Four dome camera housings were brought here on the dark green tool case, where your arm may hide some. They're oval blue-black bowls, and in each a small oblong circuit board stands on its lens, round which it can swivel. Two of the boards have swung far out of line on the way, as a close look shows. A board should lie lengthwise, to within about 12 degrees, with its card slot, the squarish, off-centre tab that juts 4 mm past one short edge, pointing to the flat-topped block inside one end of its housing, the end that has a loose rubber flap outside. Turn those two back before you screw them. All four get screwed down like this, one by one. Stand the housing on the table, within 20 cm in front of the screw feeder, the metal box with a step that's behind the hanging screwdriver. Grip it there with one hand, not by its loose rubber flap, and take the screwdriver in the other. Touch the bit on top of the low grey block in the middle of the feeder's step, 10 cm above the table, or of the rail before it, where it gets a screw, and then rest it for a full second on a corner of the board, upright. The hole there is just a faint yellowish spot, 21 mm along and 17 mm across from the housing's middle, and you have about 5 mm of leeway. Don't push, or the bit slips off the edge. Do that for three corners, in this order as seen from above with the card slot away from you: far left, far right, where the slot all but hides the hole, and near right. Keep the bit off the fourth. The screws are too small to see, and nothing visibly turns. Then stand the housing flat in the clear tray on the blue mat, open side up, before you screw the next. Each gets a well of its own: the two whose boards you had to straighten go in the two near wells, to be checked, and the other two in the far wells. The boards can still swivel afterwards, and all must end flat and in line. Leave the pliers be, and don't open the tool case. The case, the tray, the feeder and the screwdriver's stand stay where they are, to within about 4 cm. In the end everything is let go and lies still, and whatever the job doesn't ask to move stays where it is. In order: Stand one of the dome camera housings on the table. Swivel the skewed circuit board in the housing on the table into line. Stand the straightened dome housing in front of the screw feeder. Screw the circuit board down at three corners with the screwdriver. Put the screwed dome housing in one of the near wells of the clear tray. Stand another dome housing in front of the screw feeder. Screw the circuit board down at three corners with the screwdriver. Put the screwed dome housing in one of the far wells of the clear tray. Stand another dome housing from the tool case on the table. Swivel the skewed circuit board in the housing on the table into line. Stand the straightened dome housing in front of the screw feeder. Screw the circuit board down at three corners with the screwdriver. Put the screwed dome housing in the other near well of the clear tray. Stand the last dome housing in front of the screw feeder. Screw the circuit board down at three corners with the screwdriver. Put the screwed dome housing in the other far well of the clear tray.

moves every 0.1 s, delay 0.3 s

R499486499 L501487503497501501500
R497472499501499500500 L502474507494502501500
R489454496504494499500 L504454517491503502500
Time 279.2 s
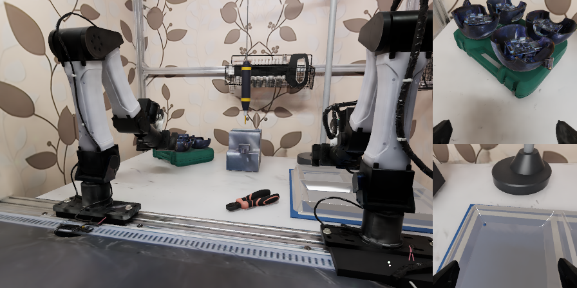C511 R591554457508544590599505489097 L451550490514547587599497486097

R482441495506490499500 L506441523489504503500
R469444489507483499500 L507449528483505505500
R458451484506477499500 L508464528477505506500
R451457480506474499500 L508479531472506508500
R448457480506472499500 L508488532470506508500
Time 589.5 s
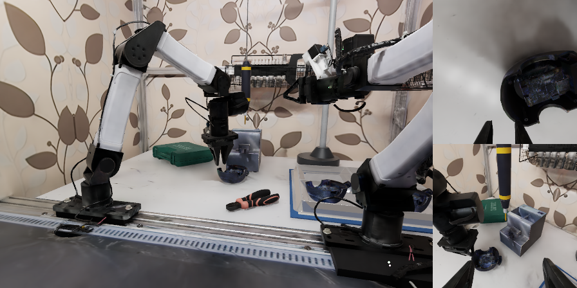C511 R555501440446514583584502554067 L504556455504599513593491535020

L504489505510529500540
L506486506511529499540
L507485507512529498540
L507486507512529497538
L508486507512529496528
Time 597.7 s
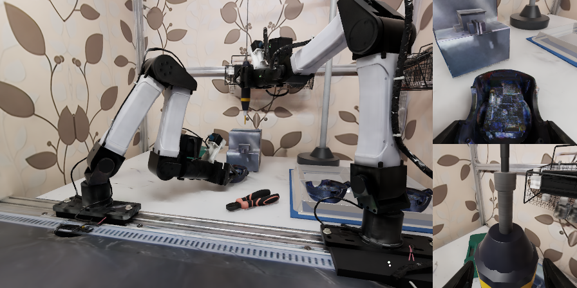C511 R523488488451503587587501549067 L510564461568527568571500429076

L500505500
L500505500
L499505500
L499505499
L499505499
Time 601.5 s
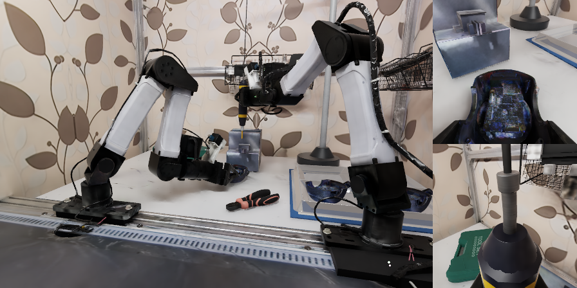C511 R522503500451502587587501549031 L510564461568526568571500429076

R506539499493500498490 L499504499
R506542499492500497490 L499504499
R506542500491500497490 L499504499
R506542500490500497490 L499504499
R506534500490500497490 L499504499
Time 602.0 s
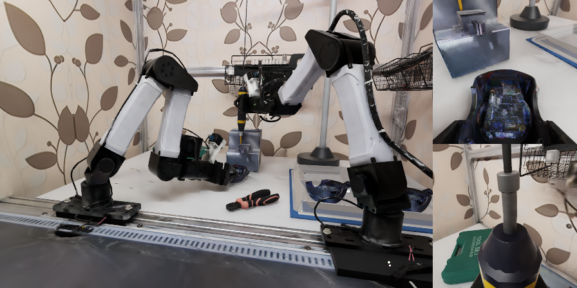C511 R521508502450498587587500550031 L510564461568526568571500429076

R506526500491500497490 L499504499
R506512499492500497490 L499504499
R505498498493500498490 L499504499
R500492487494500498490 L499504499
R496487475495500499490 L499504499
R494493464 L499504499
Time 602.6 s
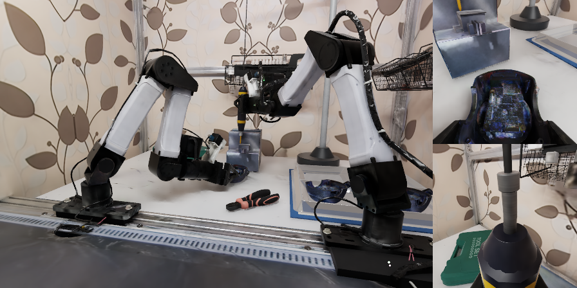C511 R521508502450498587587500550031 L510564461568526568571500429076

R488505457498500499490 L499504499
R488517459 L499504499
R490528465499501500490 L499504499
R494531469 L499504499
R497530473 L499504499
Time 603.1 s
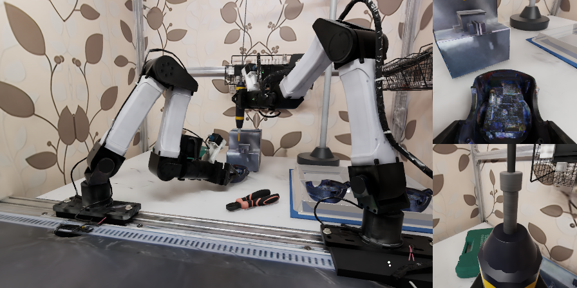C511 R518505492449501586586501551031 L510564461568526568571500429076

R499521479501502501490 L499504499
R501515484502502501490 L499504499
R502515487 L499504499
R501518488 L499504499
R500521489 L499504499
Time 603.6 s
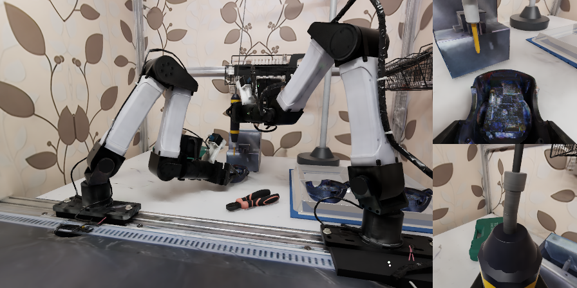C511 R513515482449501586586501551031 L510564461568526568571500429076

R500523491 L499504499
R501525493497501498490 L499504499
R501527494496501498490 L499504499
R501529494496501498490 L499504499
R501530494496500498490 L499504499
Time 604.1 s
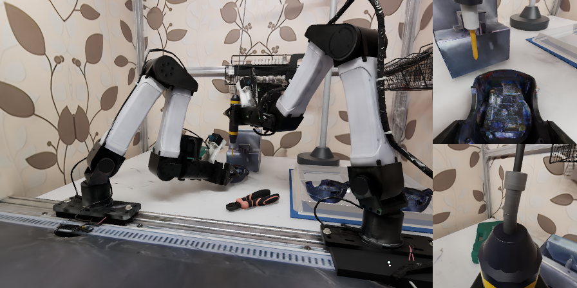C511 R513516478450496586586500550031 L510564461568526568571500429076

R501529495496500497490 L499504499
R502525495495500497490 L499504499
R502522495495500497490 L499504499
R502520495495500497490 L499504499
R502520495495500497490 L499504499
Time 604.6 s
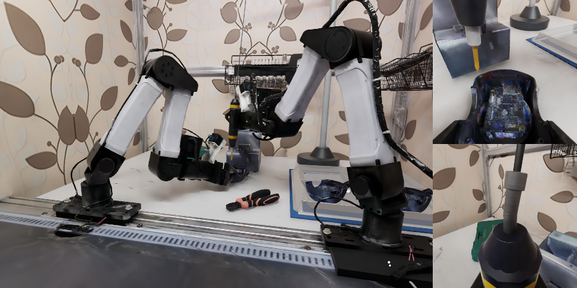C511 R513519478450495587587501550031 L510564461568526568571500429076

R502520495496500497490 L499504499
R501517496496500498490 L499504499
R500512498497500498490 L499504499
R500507500 L499504499
R500505500 L499504499
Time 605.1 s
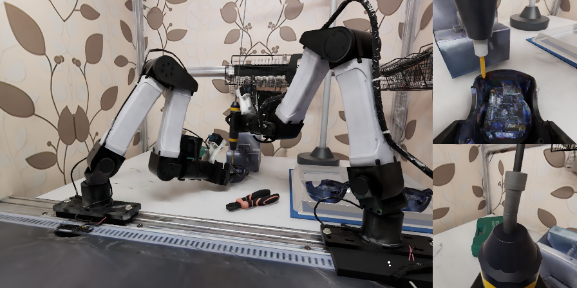C511 R513522477450498587587501550031 L510564461568526568571500429076

R500505501 L499504499
R500505501 L499504499
R500504500 L499504499
R500502500 L499504499
L499504499
L499504499
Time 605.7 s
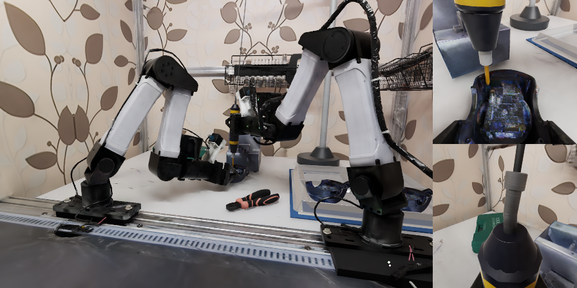C511 R513524476450499587587501550031 L510564461568526568571500429076

L499504499
L499504499
L499504499
L499504499
R500503500499500500490 L499504499
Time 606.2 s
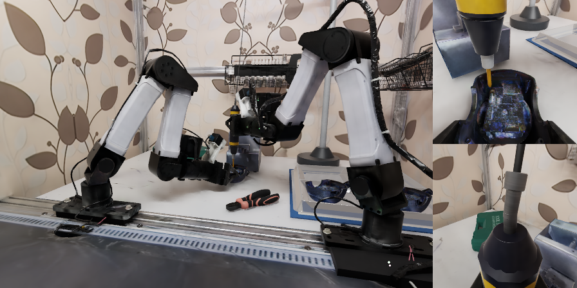C511 R513525476450500587587501550031 L510564461568526568571500429076

R500508500497500499490 L499504499
R500509500496500498490 L499504499
R500510500496500498490 L499504499
R500509500497500498490 L499504499
R500508500497500498490 L499504499
R500509500496500498490 L499504499
R500510500496500498490 L499504499
R500512500495500498490 L499504499
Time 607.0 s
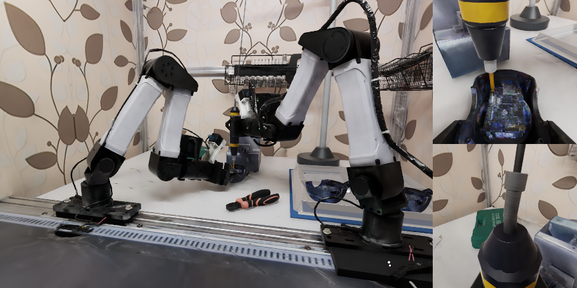C511 R513526476450502587587500550031 L510564461568526568571500429076

R500513500495500497490 L499504499
R500512500495500498490 L499504499
R500510500496500498490 L499504499
R500512500495500498490 L499504499
R500513500495500497490 L499504499
R500512500495500498490 L499504499
R500511500496500498490 L499504499
R500509500496500498490 L499504499
R500508500497500498490 L499504499
R501490502500500500490 L499504499
R502471504503500502490 L499504499
R506455515502500501490 L499504499
R512439527 L499504499
R517430540503500502490 L499504499
R524432547502500502490 L499504499
R523454545 L499504499
R520475542 L499504499
R513495533499497500490 L499504499
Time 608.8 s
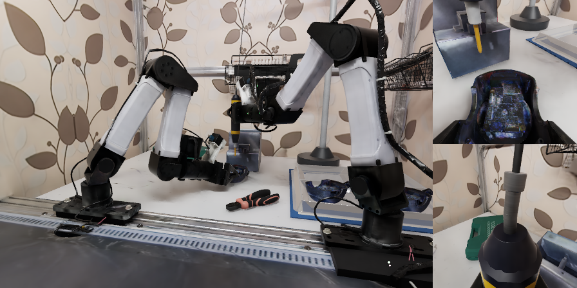C511 R515513485452503587587500549031 L510564461568526568571500429076

R508515525497497499490 L499504499
R506523518497497500490 L499504499
R504523512498497500490 L499504499
R504520509498498500490 L499504499
R504525506496499499490 L499504499
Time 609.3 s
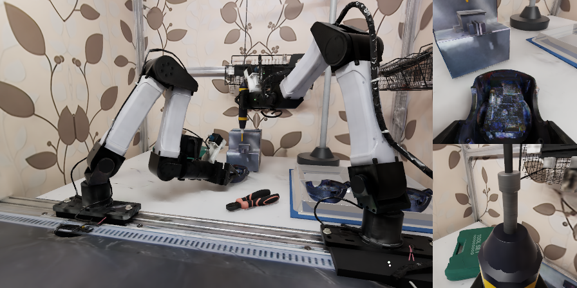C511 R522507499452503588588501548031 L510564461568526568571500429076

R504530505494499499490 L499504499
R504532504493500498490 L499504499
R505534504492500498490 L499504499
R505527503492500498490 L499504499
R505520504493500498490 L499504499
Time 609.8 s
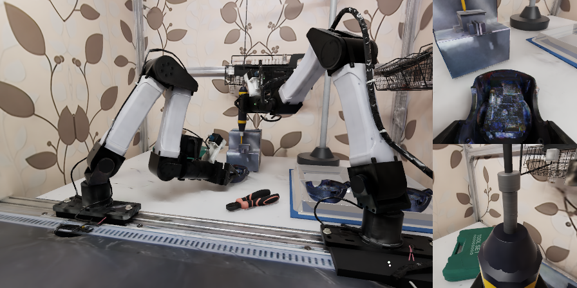C511 R522508501450500587587500550031 L510564461568526568571500429076

R505507502494500499490 L499504499
R505494500495500499490 L499504499
R502490486496500499490 L499504499
R500486472 L499504499
R502486474 L499504499
R498491469501500501490 L499504499
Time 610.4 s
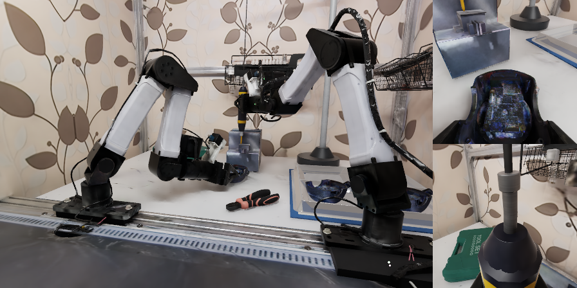C511 R522508501450501587587500550031 L510564461568526568571500429076

R497496467503501502490 L499504499
R497501460504501502490 L499504499
R498492472506501503490 L499504499
R499489475508501504490 L499504499
R501490476509502505490 L499504499
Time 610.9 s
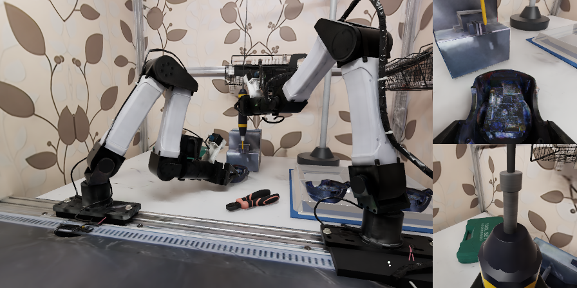C511 R521513489449508586586501551031 L510564461568526568571500429076

R500495472509502504490 L499504499
R499491477508501504490 L499504499
R500489483509501505490 L499504499
R502487488509502505490 L499504499
R502488490509502505490 L499504499
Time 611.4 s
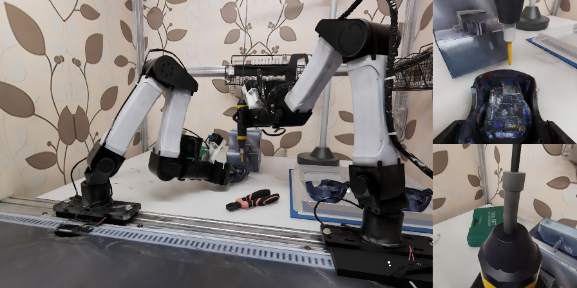C511 R519521477449509586586501551031 L510564461568526568571500429076

R500488491507501504490 L499504499
R500489493507501504490 L499504499
R501491495506501503490 L499504499
R501493497505501503490 L499504499
R501496498504500503490 L499504499
